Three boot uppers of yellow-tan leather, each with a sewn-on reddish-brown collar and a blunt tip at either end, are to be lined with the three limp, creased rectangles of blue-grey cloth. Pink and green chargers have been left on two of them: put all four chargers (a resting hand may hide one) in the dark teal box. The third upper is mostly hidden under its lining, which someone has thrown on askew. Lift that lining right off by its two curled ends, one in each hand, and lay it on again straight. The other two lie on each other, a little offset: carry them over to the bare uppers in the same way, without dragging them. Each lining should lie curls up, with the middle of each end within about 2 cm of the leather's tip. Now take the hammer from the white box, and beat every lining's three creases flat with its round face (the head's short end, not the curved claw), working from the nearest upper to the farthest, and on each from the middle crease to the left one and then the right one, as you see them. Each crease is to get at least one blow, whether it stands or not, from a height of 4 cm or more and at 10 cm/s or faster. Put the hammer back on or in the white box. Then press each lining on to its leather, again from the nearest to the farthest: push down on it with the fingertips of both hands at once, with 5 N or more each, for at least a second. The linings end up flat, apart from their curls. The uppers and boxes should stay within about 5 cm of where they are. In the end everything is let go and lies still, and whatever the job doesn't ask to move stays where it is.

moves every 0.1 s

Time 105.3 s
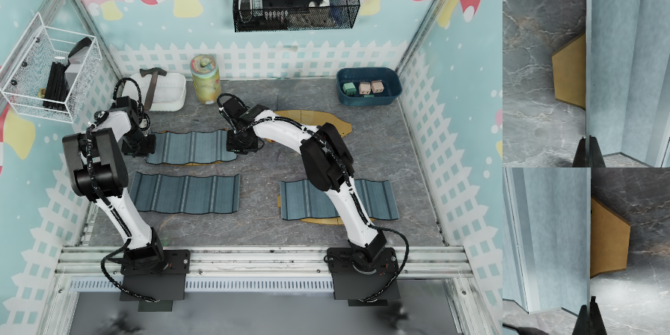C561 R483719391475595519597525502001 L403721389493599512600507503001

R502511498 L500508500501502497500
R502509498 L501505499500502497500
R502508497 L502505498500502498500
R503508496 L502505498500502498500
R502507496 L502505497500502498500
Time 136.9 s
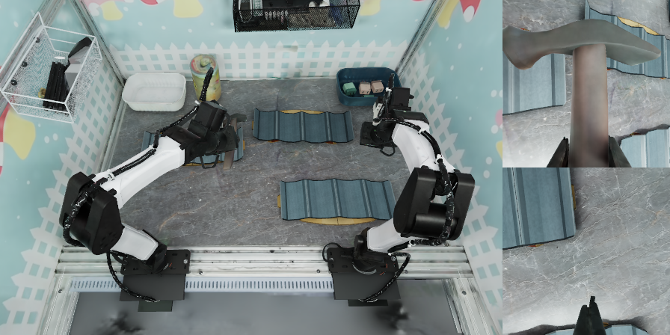C561 R591697386506590543599502483000 L486688379539575553589455498028

L568464472512489468490
L568463472512488467490
L568462472511488466490
L569461473510488465490
L569465475509487465490
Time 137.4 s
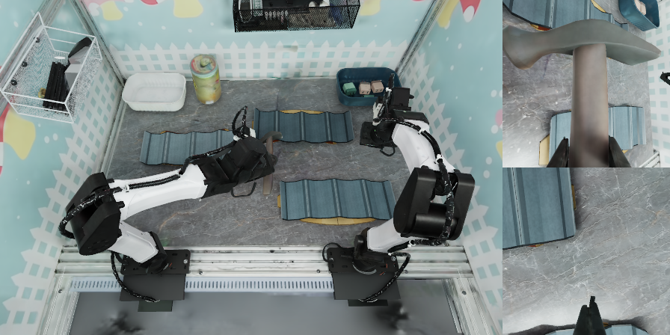C561 R591697386506590543599502483000 L514687360556561556575433499028

L569470474508487466490
L568471472507487466490
L568466472506488465490
L569458472506488463490
L571449473506488460490
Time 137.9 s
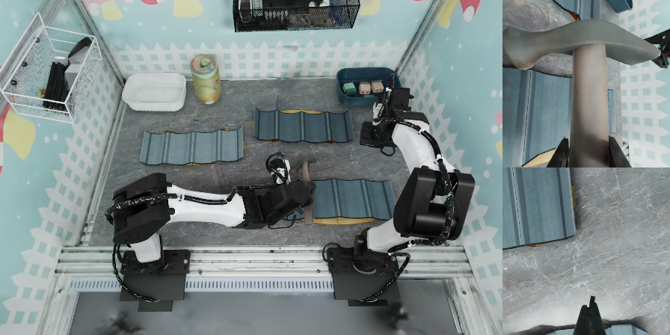C561 R591697386506590543599502483000 L542693342565548559559419500028

L571445472505488459490
L563447475504488461490
L555450477503489464490
L542453484502490469490
L534455488502490472490
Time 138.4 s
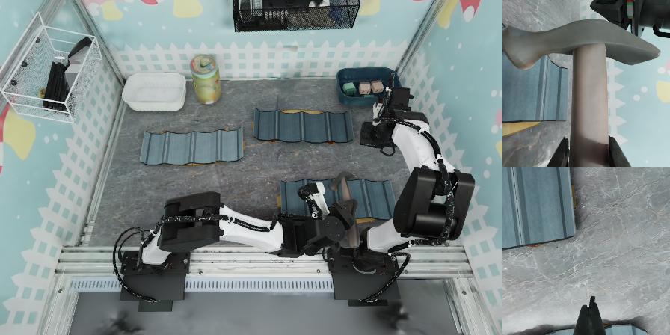C561 R591697386506590543599502483000 L567691328573527563534406500028

L524457493502491476490
L518460495501493479490
L511461497501495481490
L509459496500497482490
L507459496500499483490
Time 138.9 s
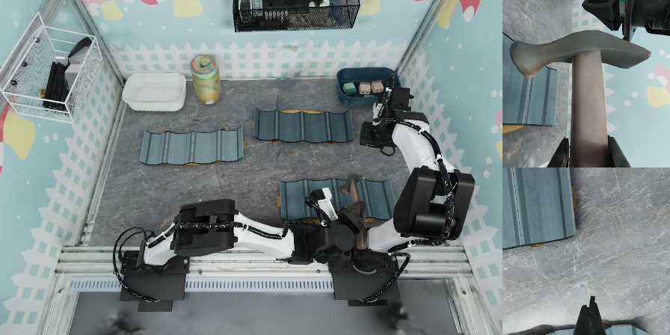C561 R591697386506590543599502483000 L571691327570521568529404500028

L507459496500499484490
L507459496500500484490
L507459496500500484490
L507459496500500484490
L507459496500500484490
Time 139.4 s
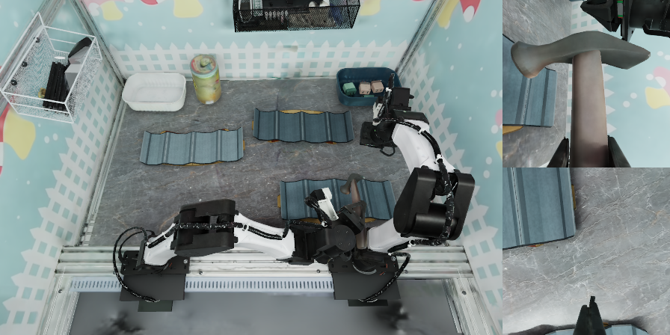C561 R591697386506590543599502483000 L571690327570520569528404500028

L506462496500500484490
L505466497499501486490
L505467496499501486490
L505467496499501486490
L505467496499501486490
L501486497501498487490
L497505498502495487490
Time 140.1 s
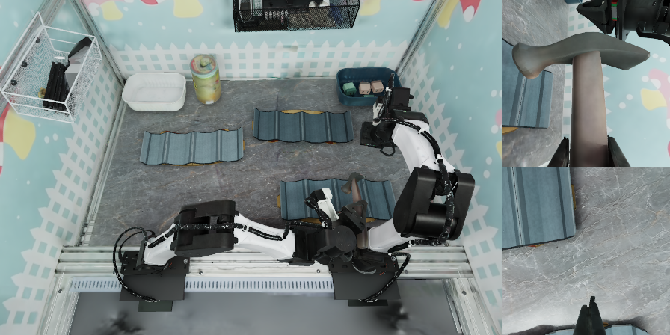C561 R591697386506590543599502483000 L571689327568517571525403499027

L498524498502495487490
L500542498501498490490
L503560498501501495490
L505559497501504502490
L500500500500500500490
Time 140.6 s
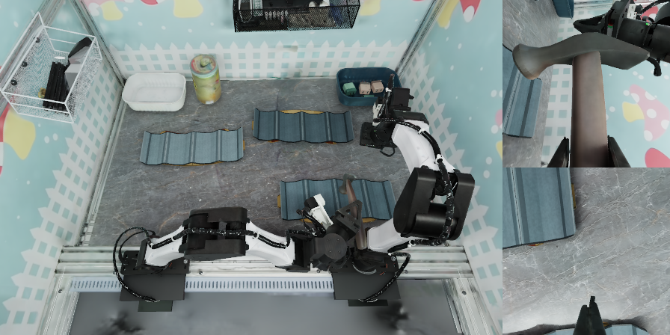C561 R591698386506590542599502483000 L569690328564506577507400501027

L500500500
R500498502 L502497499
R500497502 L502497499
R500498502 L502497499
R500498502 L502497499
R500498502 L502497499
R501498502 L501497500
R501498502 L501497500
R500498502 L501497500
R500498502 L501497500
R500498502 L501497500
R501498502 L500497500501505503490
R500498502 L498496501502509504490
R500498502 L495495502503517505490
R500498502 L492495501504524507490
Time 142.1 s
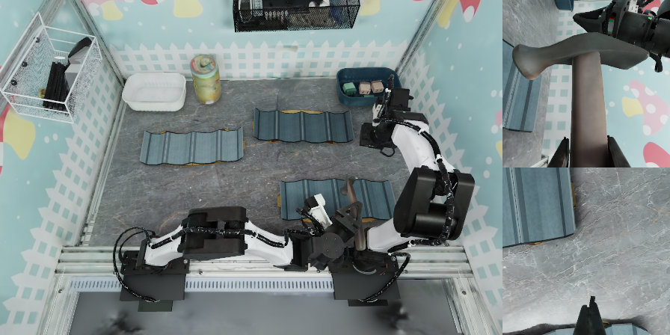C561 R591698385505591542599502483000 L569690327567506574507400501027

R501498502 L486493504506529509490
R501498502 L485488507507533508490
R500498502 L484478506507536505490
L485472502507538503490
L485471497507540502490
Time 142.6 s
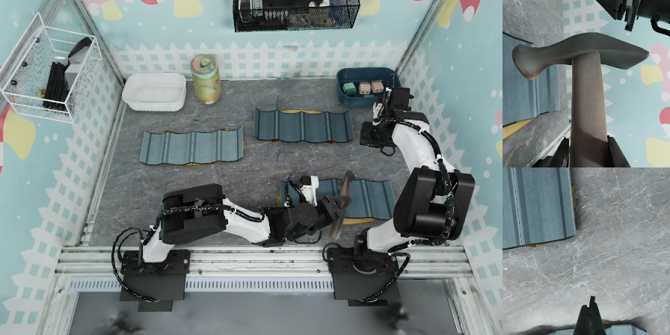C561 R591697386506590543599502483000 L563693332589517542522403493027

L485474492507542503490
L483478490508542504490
L481481489508542504490
L480482487507539503490
L482480487507537501490
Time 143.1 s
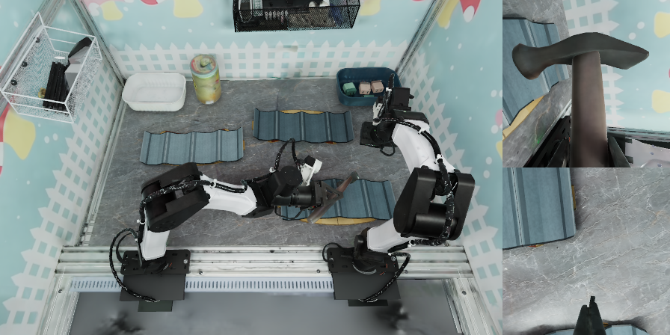C561 R591697386506590543599502483000 L557694335596528503528406482027

L485473487507532498490
L488467488507529495490
L490467490507523494490
L490469491506519494490
L491472493505513493490
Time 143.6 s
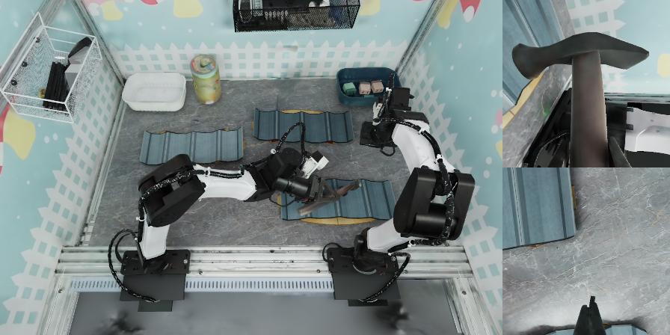C561 R591697386506590543599502483000 L555692333593532480526407475027

L492474495504509493490
L494474497504506492490
L495473499505505492490
L496472500505504491490
L496472500505504491490
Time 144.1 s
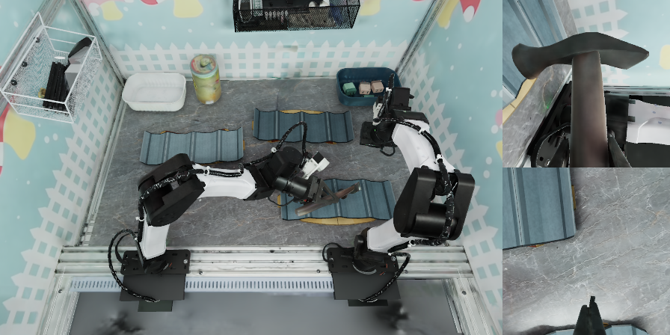C561 R591697386506590543599502483000 L554693332591533475526407473027

L497472501504503491490
L498477500504502493490
L499486499503502495490
L500496499
L500504500
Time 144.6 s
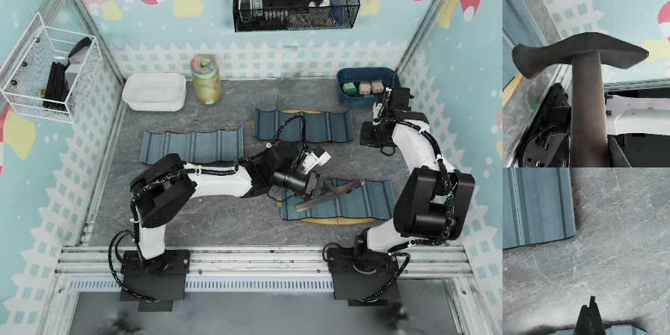C561 R591697386506590543599502483000 L554684332593526473517407468027

L500506501
L500506501
L500506501
L500506501
L500506501
L500505501
L500505501
L500505501
L500505501
L500505501
L500505501
L500505501
L500505501
L500505501
L500504500
L500503500
hold
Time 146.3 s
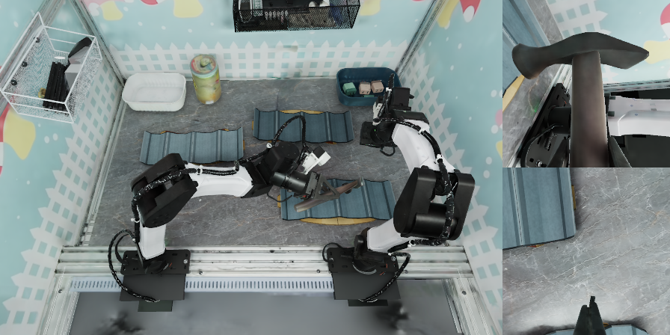C561 R591697386506590543599502483000 L554685332593527473518407469027

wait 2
L500494500496499499490
L501487501493498498490
L501484502492498497490
L501481502492498496490
L501502501495499496490
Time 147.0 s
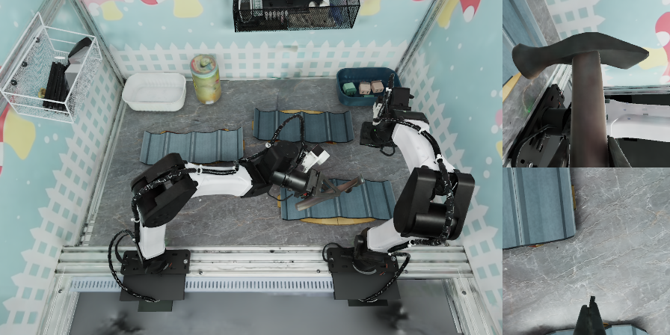C561 R591697386506590543599502483000 L554684333594524474517405475027

L501523500497500497490
L500543499
L500556498
L500556498
L501547499500501496490
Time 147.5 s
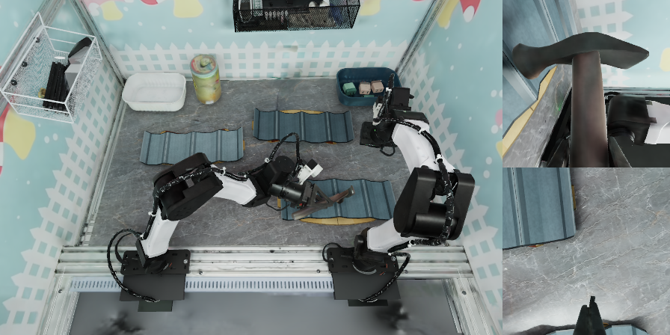C561 R591697386506590543599502483000 L553705333593525474520404479027

L499536498498501499490
L494534496494500506490
L482553492486498519490
L473575488480497530490
L469583486478496533490
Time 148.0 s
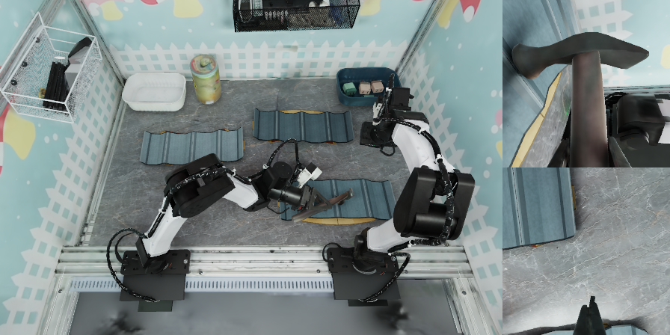C561 R591697386506590543599502483000 L554709333594521474515404477027

L465590484476496537490
L479555490485498523490
L493521496493500509490
L496476498497500504490
L498433500500501499490
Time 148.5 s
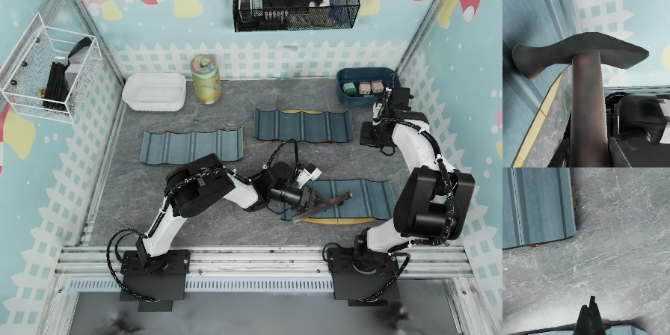C561 R591697386506590543599502483000 L554708333594523474517404478027

L493410504
L491393510502501496490
L494416509502501495490
L495452503
L496489495498503503490
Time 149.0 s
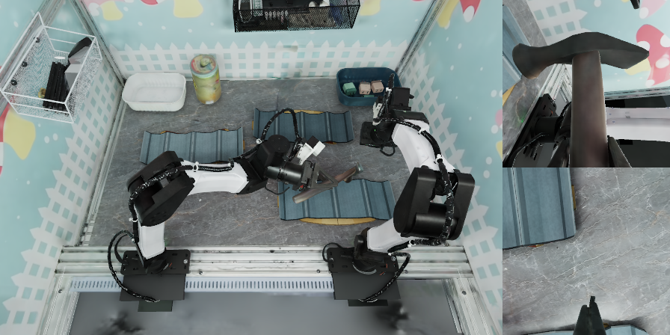C561 R591697386506590543599502483000 L552679337596517477511404475027

L497506491496503506490
L498502493498503504490
L499497494499503501490
L500494494
L501491496
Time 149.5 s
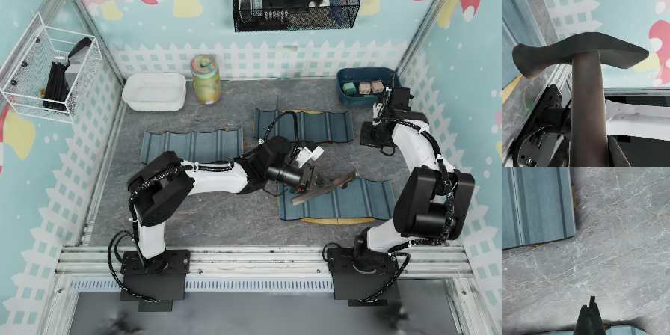C561 R591697386506590543599502483000 L551683336594522474517404479027

L501490498
L501490499
L502490500
L501491500
L501492501
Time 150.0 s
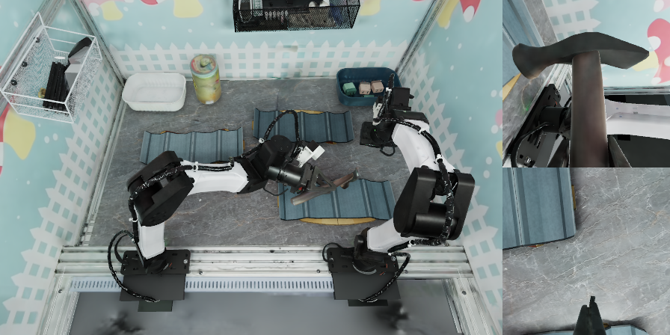C561 R591697386506590543599502483000 L551682336594522473516404479027

L500494501
L500495500
L500495500
L500496500
L500497500
hold
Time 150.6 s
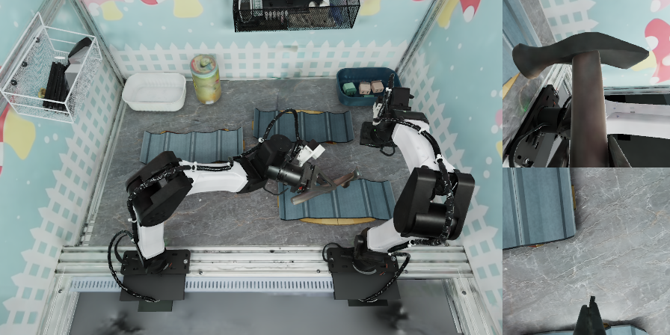C561 R591697386506590543599502483000 L551681336594521473515404478027

hold
hold
L490500500
L481500499
L464502496501500500490
L451507496
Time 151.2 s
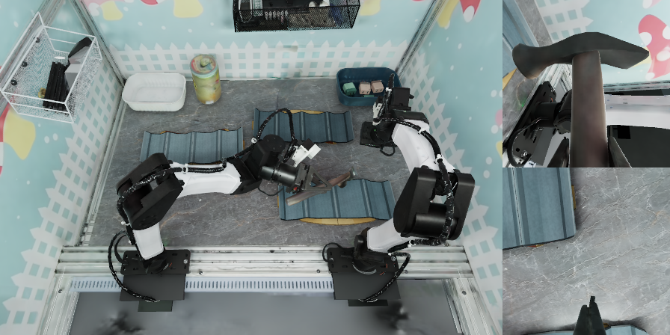C561 R591697386506590543599502483000 L545678334594519473513404477027

L450512498
L455514498500501502490
L466515497
L474516495499502502490
L484535496498502503490
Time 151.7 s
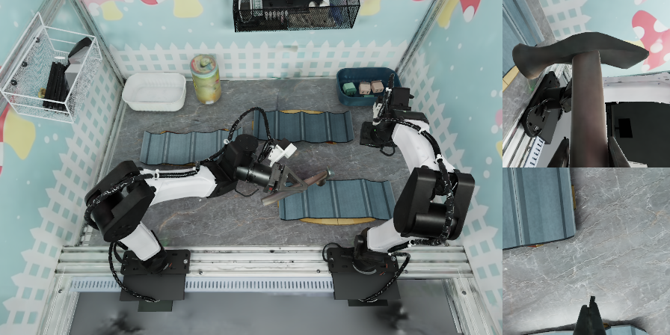C561 R591697386506590543599502483000 L532677334595518474511404474027

L490555496498501503490
L494571498497501504490
L496582500496500505490
L496582501496500505490
L495575500498499503490
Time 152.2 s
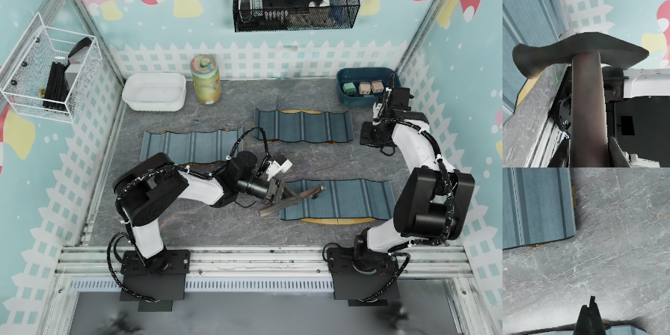C561 R591697386506590543599502483000 L530699333594520473513404476027

L491564498494498507490
L486557495489497512490
L477563490482495522490
L469575486475494530490
L465583483472493534490
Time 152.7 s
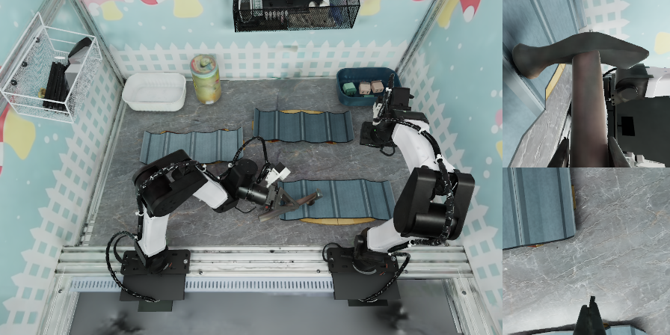C561 R591697386506590543599502483000 L530708333594522472516404478027

L460590480469492537490
L475558489482495522490
L489527497494498508490
L494483499498499502490
L497439501503500497490
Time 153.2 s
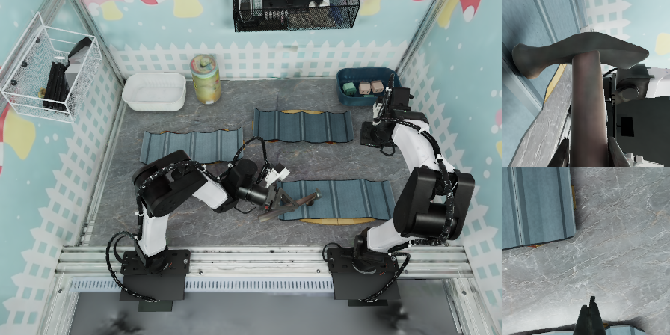C561 R591697386506590543599502483000 L529706333594522472516404479027

L497417501503500497490
L499411502503500497490
L498455501498500503490
L495508500491500512490
L495544499487499517490
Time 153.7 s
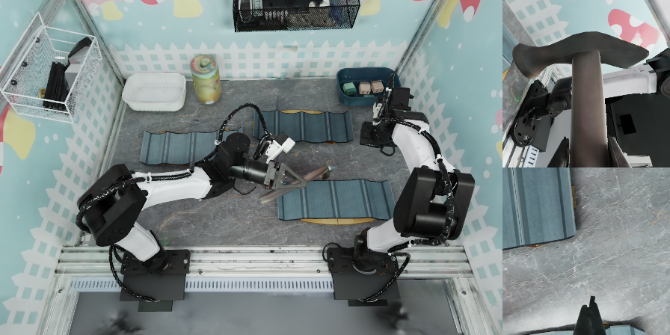C561 R591697386506590543599502483000 L530669333596510473500406466027

L496550501487499518490
L497541502490499514490
L498536502492499511490
L498530502493499509490
L497519501496499505490
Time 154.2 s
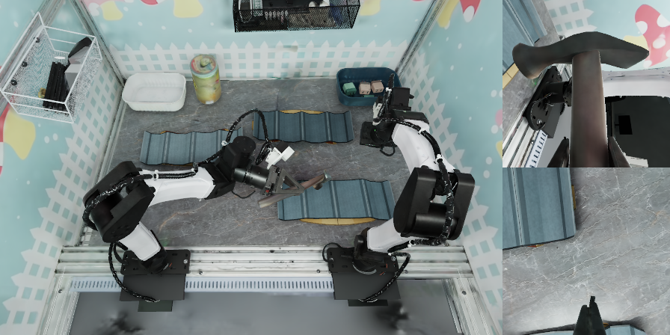C561 R591697386506590543599502483000 L529680333594520472513404475027

L498508500
hold
L501497501
L501497501
L501496501
L501497501
L501497501
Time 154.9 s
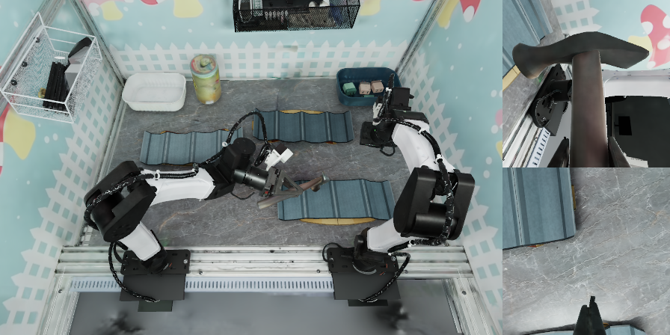C561 R591697386506590543599502483000 L529681333594520473514404476027

L500498500
hold
hold
hold
hold
L496519501499499501490
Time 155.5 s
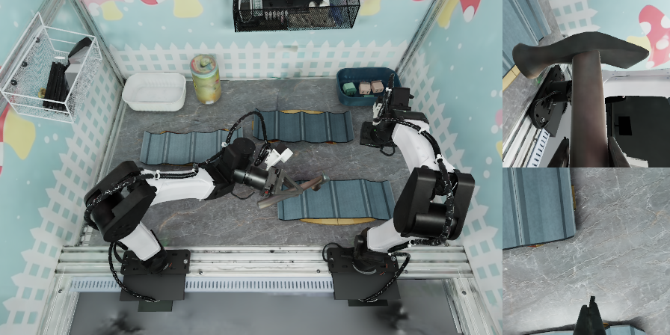C561 R591697386506590543599502483000 L529681333594520473513404476027

L492537502
L493554502
L496561502
L500555500
L502547500504501495490
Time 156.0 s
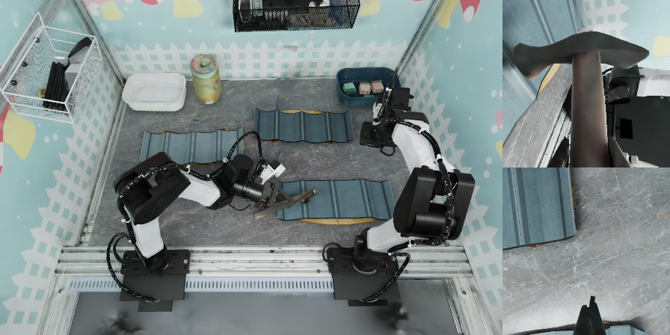C561 R591697386506590543599502483000 L526705333593524474519404480027

L499537499500500499490
L494533496494498506490
L480554488481495522490
L468580480470493535490
L463588477466493540490
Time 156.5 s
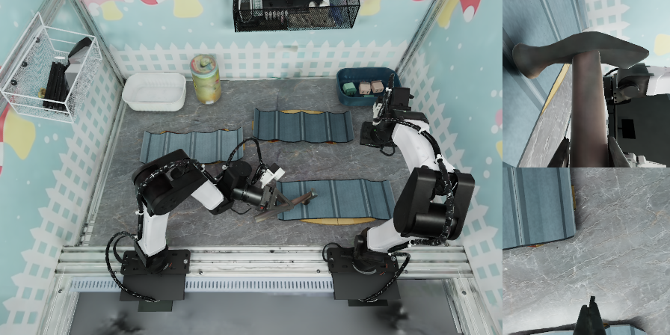C561 R591697386506590543599502483000 L526709334594521475515404477027

L458594473464493543490
L474564482475496529490
L490534492487498515490
L496483496495500506490
L502434499502501498490
L502412499
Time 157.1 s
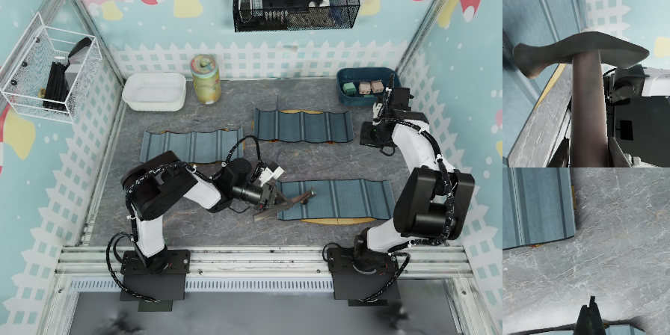C561 R591697386506590543599502483000 L525702333594522475517404479027

L505399501504502495490
L504434500502502498490
L500478497497502505490
L497513494494502509490
L498519494493502510490
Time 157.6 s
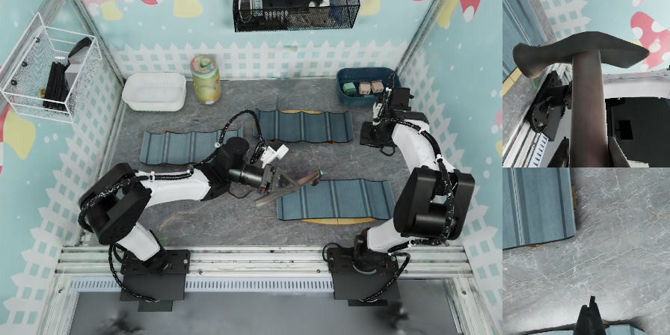C561 R591697386506590543599502483000 L527678335596516476510404474027

L499510496497502505490
L500506497498502503490
L501503497
L501500498
L501498498
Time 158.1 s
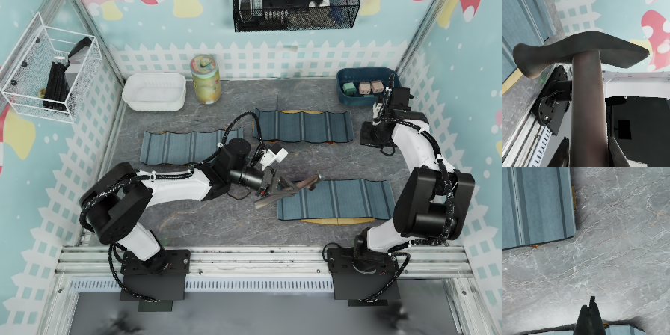C561 R591697386506590543599502483000 L526682334595521475515404477027

L502496498
L502495499
L502495500
L501495501
L501496501
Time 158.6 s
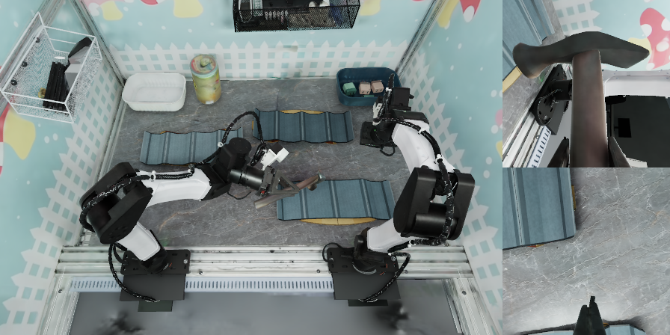C561 R591697386506590543599502483000 L527681334594520474514404477027

L501498501
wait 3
L509499500
L517499499500499500490
L533498499500497500490
L544498498500496500490
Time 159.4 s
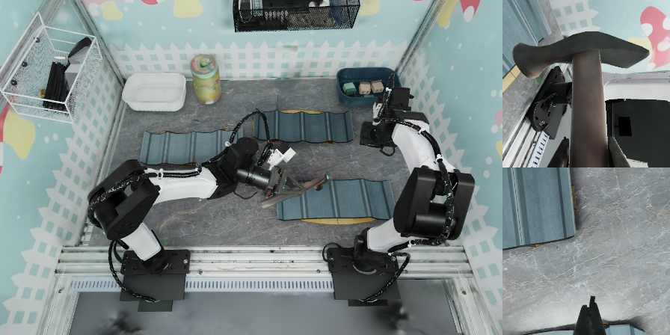C561 R591697386506590543599502483000 L533681333594520473514404476027

L557497500499494500490
L565497503499492500490
L568496505499490500490
L568495505499490500490
L560496506498490500490
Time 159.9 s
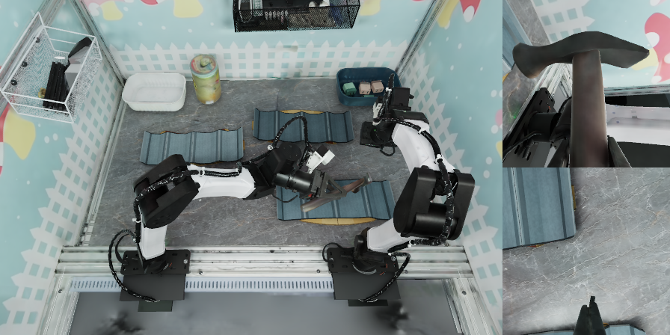C561 R591697386506590543599502483000 L560680331595519474513404475027

L554498507498490501490
L542502507497490503490
L536504507497491503490
L525504506497492504490
L519504506498493503490
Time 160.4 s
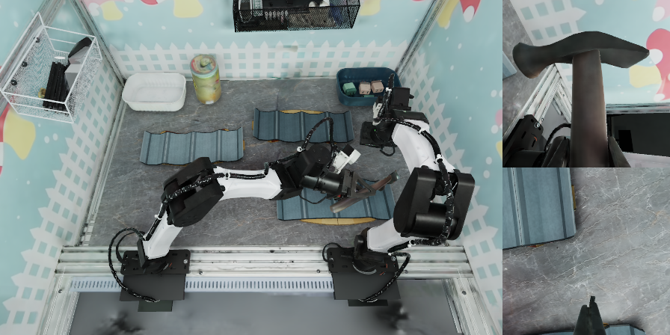C561 R591697386506590543599502483000 L575679331596519479514404476027

L511522505498494503490
L506539505498495502490
L504556505498495502490
L501564504498495502490
L499565503499496501490
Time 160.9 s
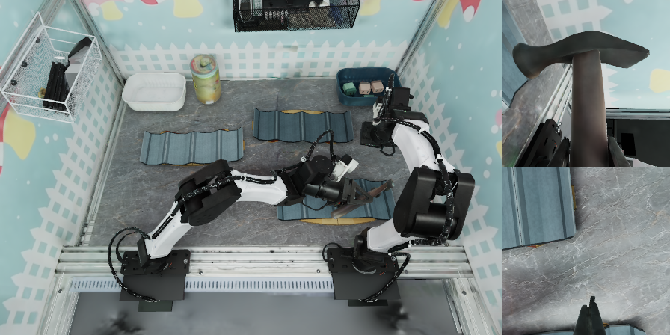C561 R591697386506590543599502483000 L578697332595523480518404478027

L499560503499496499490
L496550502498496502490
L492543501496495506490
L481559497490495518490
L471586494485494529490
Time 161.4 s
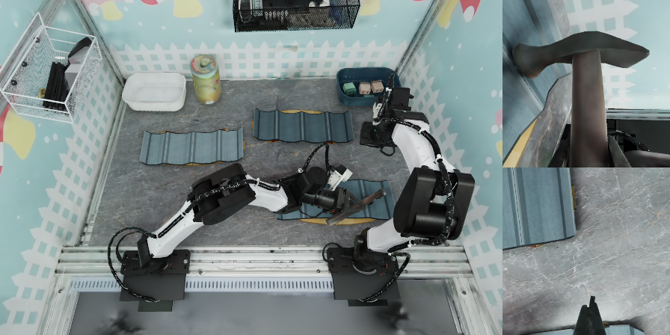C561 R591697386506590543599502483000 L578708332596522480517404479027

L467595492484494533490
L463604491483493536490
L477569495489495524490
L490533500495496511490
L493484501497496505490
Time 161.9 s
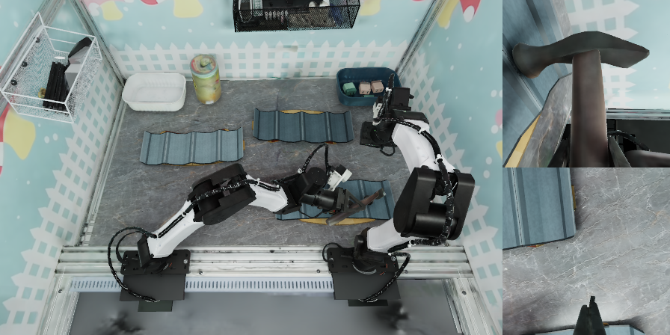C561 R591697386506590543599502483000 L578709332596522480517404479027

L496435504500497499490
L491413508500496499490
L487393512501496497490
L491409511502497494490
L493440509502497496490
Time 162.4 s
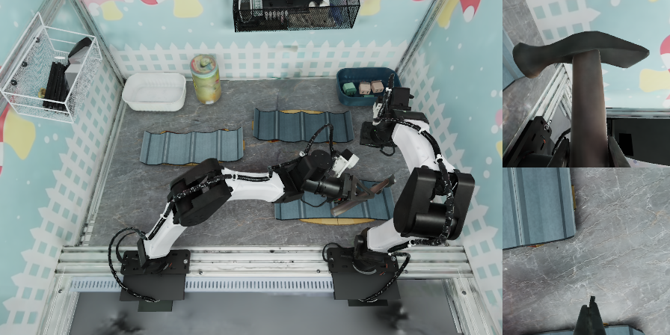C561 R591697386506590543599502483000 L577686332596521480517404479027

L493477508
L493503506498497504490
L494506506498497505490
L495501506499497502490
L495499506499497501490
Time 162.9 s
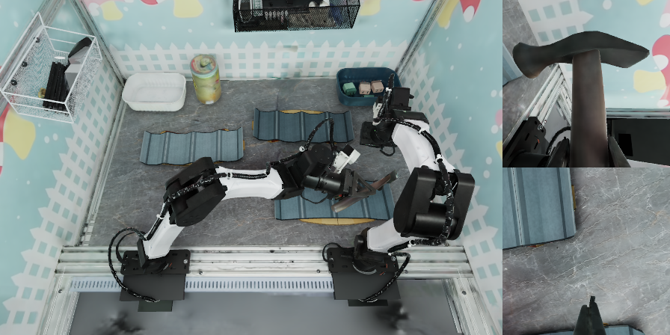C561 R591697386506590543599502483000 L576682333596521481517404479027

L496496505
L497494503
L498490502
L499488500
L500489500
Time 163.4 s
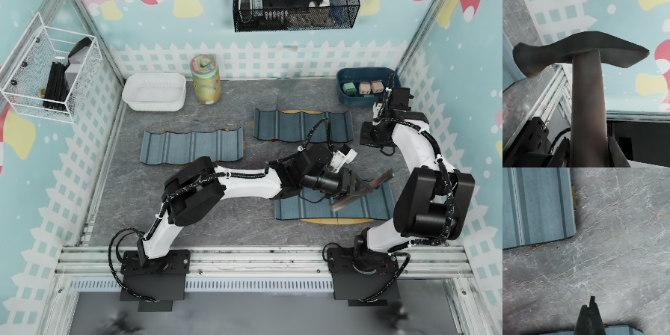C561 R591697386506590543599502483000 L575682334596522483519404480027

L500493500
L501498500
hold
hold
L502520495
L503539491
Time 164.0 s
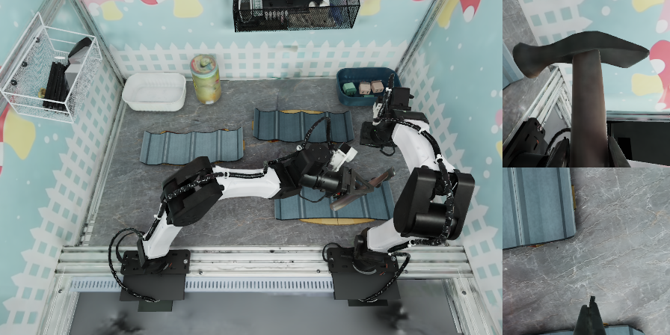C561 R591697386506590543599502483000 L575681334597520483517404479027

L503556491
L504571494
L505580495
L504582494499501503490
L500573492497501507490
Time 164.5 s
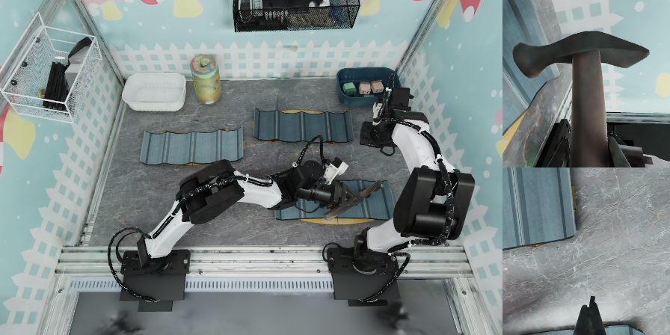C561 R591697386506590543599502483000 L574703334596522484519404480027

L496564491495501510490
L485573488491500519490
L475594484486499529490
L470604483484499533490
L466612481482499536490
